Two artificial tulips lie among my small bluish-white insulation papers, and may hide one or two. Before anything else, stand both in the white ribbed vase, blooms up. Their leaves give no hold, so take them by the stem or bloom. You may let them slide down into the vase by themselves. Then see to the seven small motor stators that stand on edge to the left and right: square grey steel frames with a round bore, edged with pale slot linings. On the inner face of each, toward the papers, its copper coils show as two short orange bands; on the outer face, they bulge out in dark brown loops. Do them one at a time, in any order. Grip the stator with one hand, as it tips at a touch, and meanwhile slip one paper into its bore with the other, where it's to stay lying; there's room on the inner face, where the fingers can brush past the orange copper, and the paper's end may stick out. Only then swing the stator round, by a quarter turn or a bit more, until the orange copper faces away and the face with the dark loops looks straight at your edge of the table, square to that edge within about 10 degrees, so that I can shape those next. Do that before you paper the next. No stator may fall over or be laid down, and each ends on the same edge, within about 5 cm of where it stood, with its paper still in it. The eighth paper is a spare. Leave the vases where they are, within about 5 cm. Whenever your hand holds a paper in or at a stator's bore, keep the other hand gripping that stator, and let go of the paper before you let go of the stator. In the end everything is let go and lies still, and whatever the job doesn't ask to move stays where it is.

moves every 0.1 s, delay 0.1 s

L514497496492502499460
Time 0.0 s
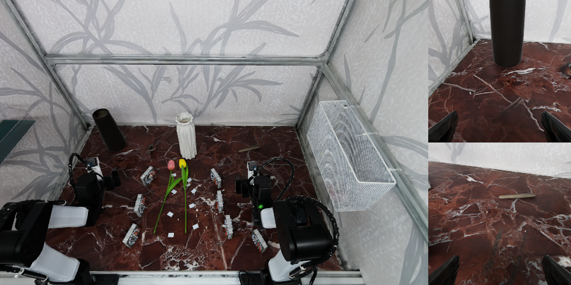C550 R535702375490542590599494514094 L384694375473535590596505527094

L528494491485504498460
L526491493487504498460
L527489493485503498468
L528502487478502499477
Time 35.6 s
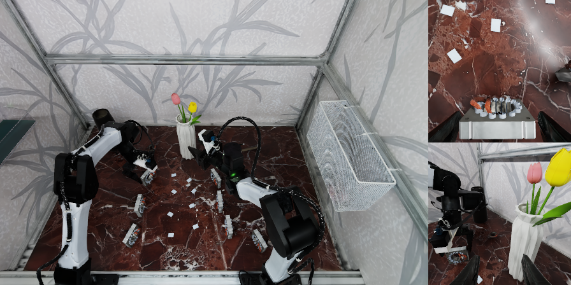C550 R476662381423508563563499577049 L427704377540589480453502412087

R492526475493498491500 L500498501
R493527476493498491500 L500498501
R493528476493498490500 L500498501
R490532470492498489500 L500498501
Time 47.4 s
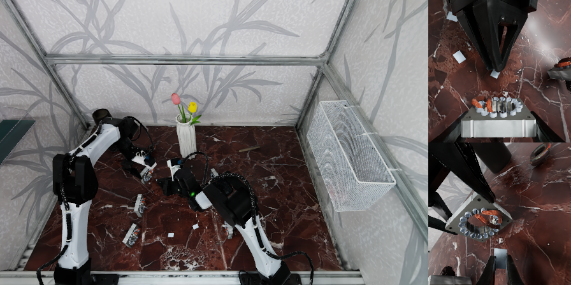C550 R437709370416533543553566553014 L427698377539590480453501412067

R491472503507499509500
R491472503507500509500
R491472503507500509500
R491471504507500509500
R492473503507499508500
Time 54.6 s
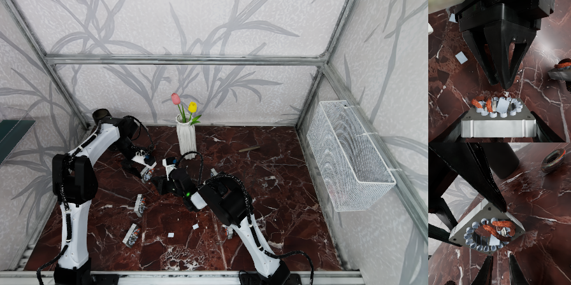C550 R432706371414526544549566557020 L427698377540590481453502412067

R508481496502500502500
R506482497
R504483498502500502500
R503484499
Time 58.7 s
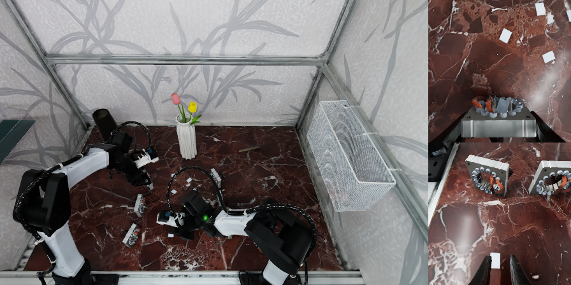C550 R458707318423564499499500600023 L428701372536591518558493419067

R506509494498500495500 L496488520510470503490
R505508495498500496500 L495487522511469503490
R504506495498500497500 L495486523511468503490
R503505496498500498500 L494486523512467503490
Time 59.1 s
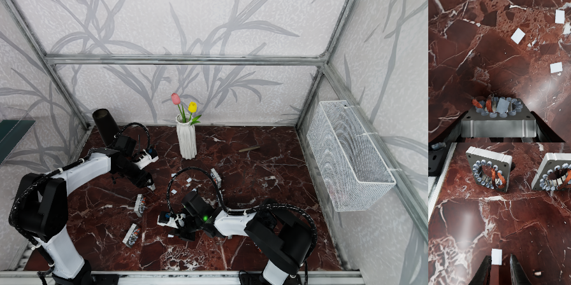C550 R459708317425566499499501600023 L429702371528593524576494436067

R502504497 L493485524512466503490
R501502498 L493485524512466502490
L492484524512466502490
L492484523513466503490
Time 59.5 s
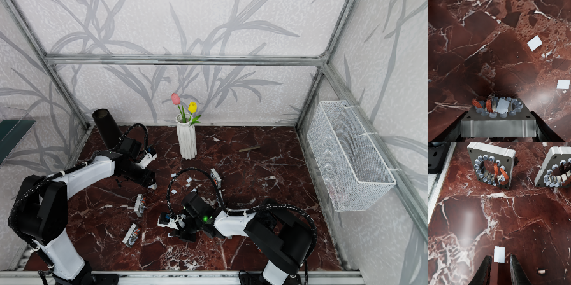C550 R459709316426567498498502600023 L429703371518594529591496458067

L491484522513466503490
L491484522513466503490
L491484522513465503490
L490484522513473503490
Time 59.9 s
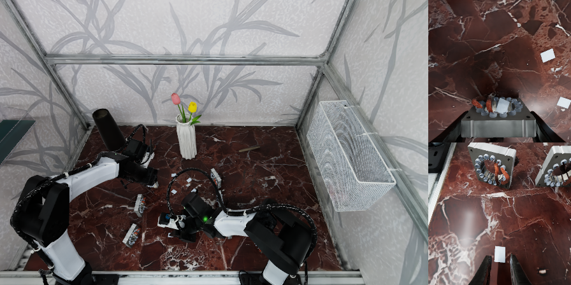C550 R459709316426567498498502600023 L430703371508594533599498483067

L490484522512481503490
L490484522512487503490
L491484522512490504490
L492484522512492504490
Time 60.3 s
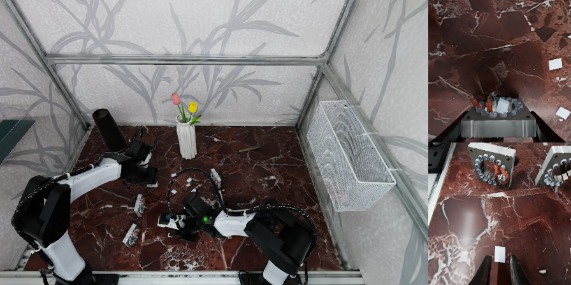C550 R459709316426567498499502600023 L429703371504594533600498494067

L493484522512493504490
L494489522512495503490
L496493520511497503490
L498497516509498502490
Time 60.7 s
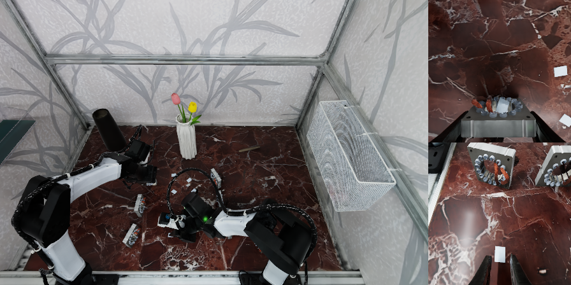C550 R459709316426567498499502600023 L428702373500593537600500498067

L498502512506499502490
L498506508505499502490
L498508506504499502490
L497511505503499502490
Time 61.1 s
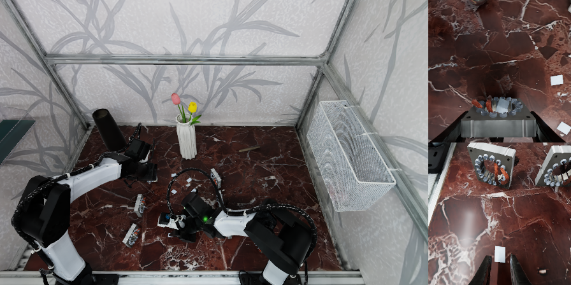C550 R459709316426567498499502600023 L428701376501591542600500499067

L497512503502499502490
L496514501
L496513501
L496513501
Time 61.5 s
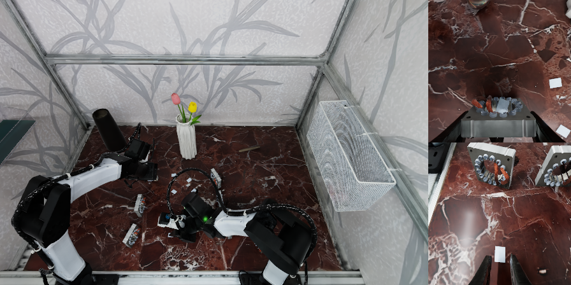C550 R459709316426567498499502600023 L428701376501590543600499499067

L496512501
L496511501
L496512501
L496512501
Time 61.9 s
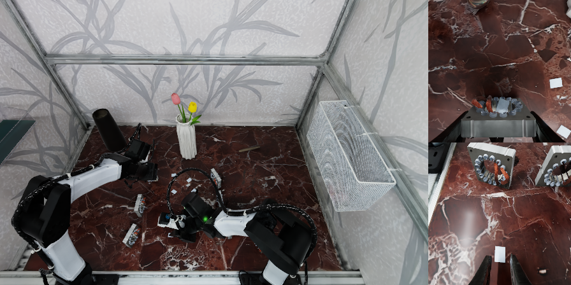C550 R459709316426567498499502600023 L428701377501590543600499499067

L496510501
L497507501
L498504501
L499504501
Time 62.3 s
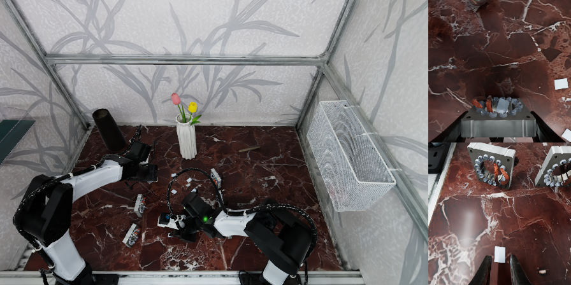C550 R459709316426567498499502600023 L428703376499590544600501500067

L500503501
L500503501
L500503501
L500503501
L500503501
L500503501
L500503501
L500503501
L500503501
L500503501
L500502500500500500521
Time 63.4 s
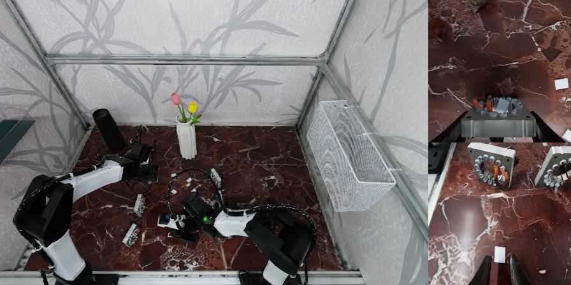C550 R459709316426567498499502600023 L428703376499590544600502499067

L500500500500500500521
L500487500500500500519
L498474492497500501500
L497461489496502501500
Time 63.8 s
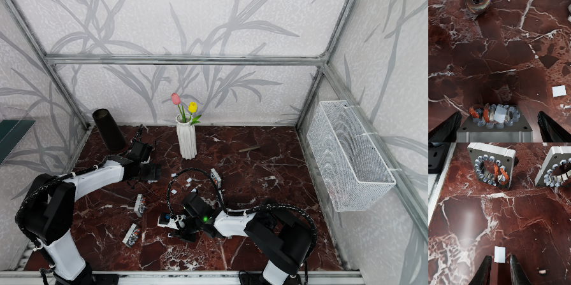C550 R459709316426567498499502600023 L429703379500589547600501500086

L497450488497503501500
L496457479497512501500
L496468471497520500500
L496482465496526500500
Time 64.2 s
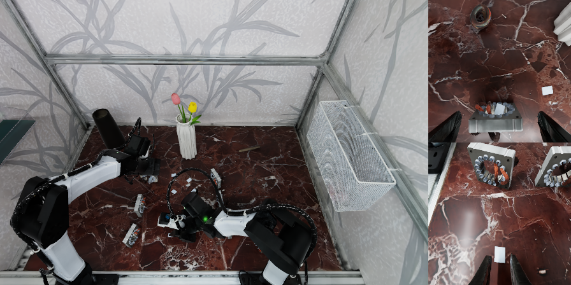C550 R459709316426567498499502600023 L429693380503587550600501494086

L498493461495529501500
L502496462496531500500
L505492466498533499500
L505489468500533498500
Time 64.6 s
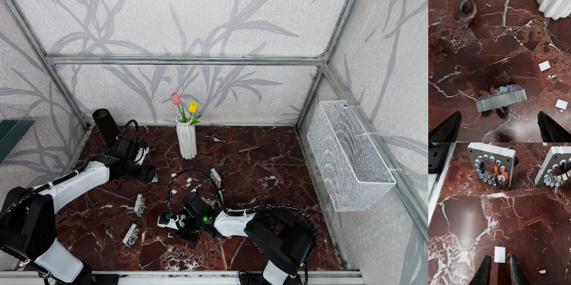C550 R459709316426567498499502600023 L426694372513588545595502470086

L506488469500534497500
L507489468500534497500
L508490467500534497500
L508491464499534497500
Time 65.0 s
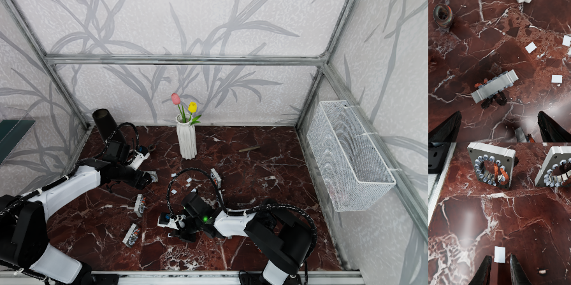C550 R459709316426567498499502600023 L425693368525587542584502445086

L508491462499534497500
L507492460498534497500
L507493458497535497500
L507493457496535496500
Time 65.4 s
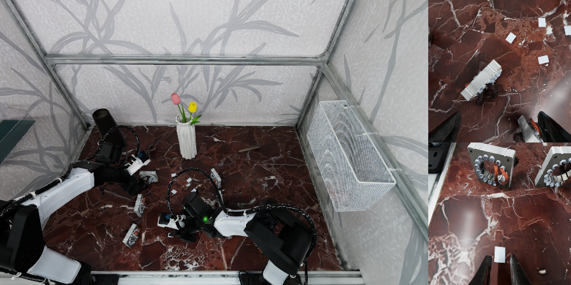C550 R459709316426567498499502600023 L425693363536586536565504424086

L508493456496535496500
L508492455496534495500
L509492455496534495500
R500506499500502499500 L509491456496532495500
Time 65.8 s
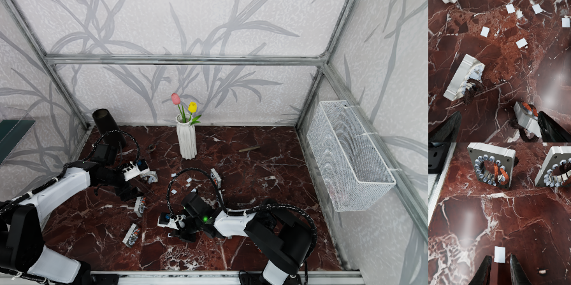C550 R459709316426567498499502600023 L424694358544586527544506410086

R500511499500503499500 L509490459495529495500
R500515499500504499500 L509489463495525494500
R501513501500504499500 L508488469494519494500
R500509503500504500500 L508488472494516494500
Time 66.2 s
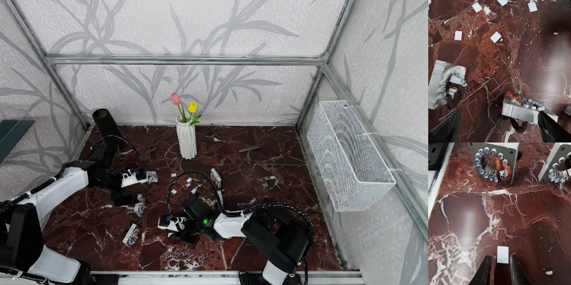C550 R460712315426567498500503600023 L424695352548586517521507402086

R498506504501503501500 L508488473493514494500
R498508504 L508488472493514494500
R499511503 L507488472493514494500
R500511502 L507487471493514494500
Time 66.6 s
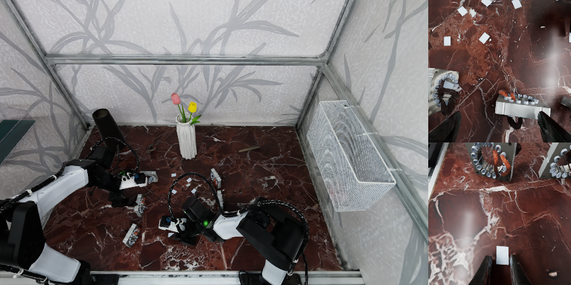C550 R459715315426567499501503600023 L424695349550586511508508401086

R500507502 L508487474492511494500
R499503502 L508486476492508494500
R499501503 L508486478492505493500
R500502502 L508486479492504493500
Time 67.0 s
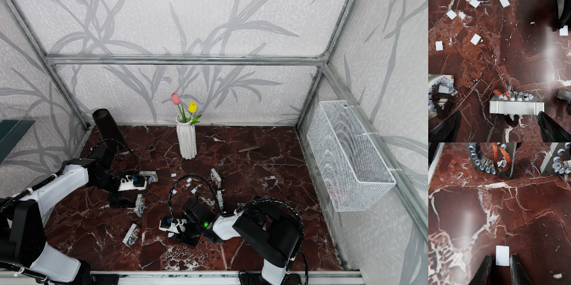C550 R459716316425567499501502600023 L424695348550586508501509400087

R500502502 L508486479492503493500
R500502502 L508486479491502494500
R501503501 L507488480491502495500
R500502501 L505491482492501496500
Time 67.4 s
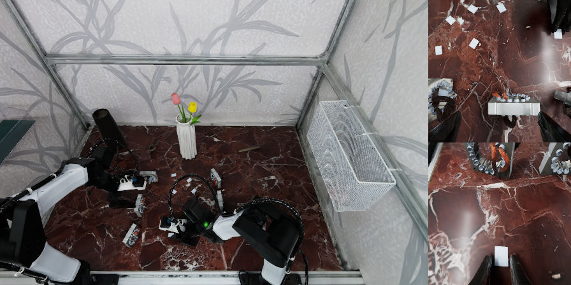C550 R459716316425567500502502600023 L425693347553584505499507400087

L503494483493501497500
L501497485494500499500
L500498489496500500500
L499499494
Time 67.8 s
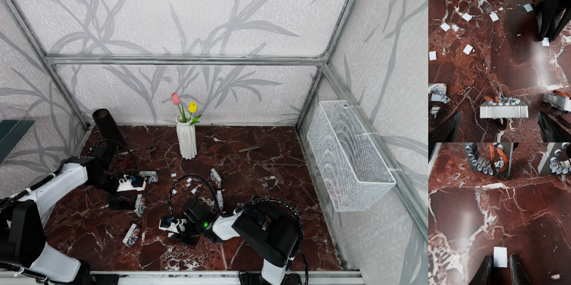C550 R459716316425566501502502600023 L426692344556583501498502400087

L499500497
hold
hold
hold
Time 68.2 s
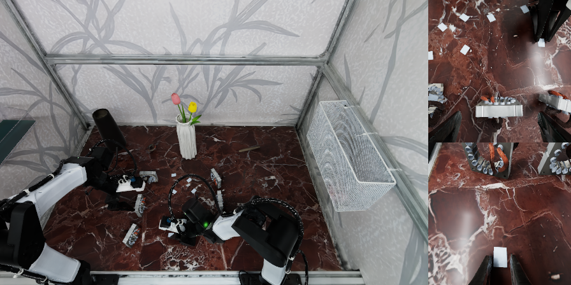C550 R459716316425566501502502600023 L426691343555583500498501400087

hold
R501501500500500499495 L499510501
R500501500500500499495 L499517501500499500500
R500501500500500499495 L499522501
R500501500500501499495 L499519500
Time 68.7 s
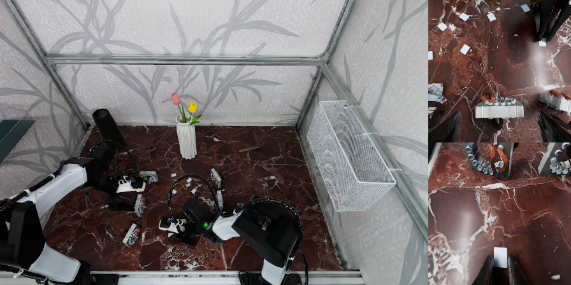C550 R459716316425566501502502600018 L426693343556583500498502400087

R500501500500501499495 L499518502
R501501501500501499495 L499519501
R501501501500501499495 L499521500
R501501501500501499495 L499522499497499501500
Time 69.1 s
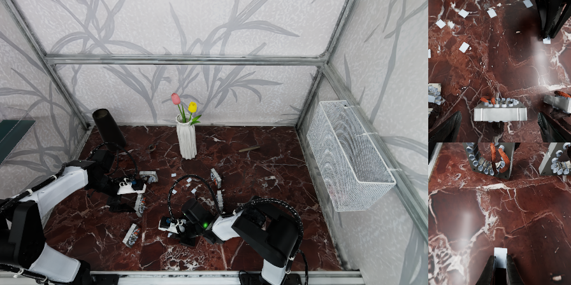C550 R459716316425567501502502600014 L426696343556583502498503400087

R501501501500500499495 L499521500
R501501501500500499509 L499520500
L499519499
L499516499
